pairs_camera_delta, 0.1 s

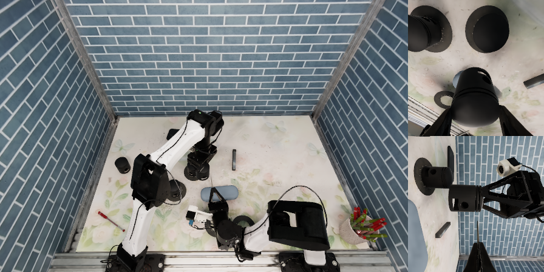R 38 208 800, -18 -75 64, -7 -64 -77, 2. L -6 117 855, 0 68 73, 61 -58 54, 56. Camera 889, 0 -64 -77

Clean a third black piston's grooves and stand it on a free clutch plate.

R: position x=+20 y=-2 z=-8 rotation rx=+0.0 ry=-10.2 rz=-8.4 grip=-2 | L: position x=-1 y=+2 z=-11 rotation rx=+1.6 ry=+19.7 rz=+22.7 grip=-41
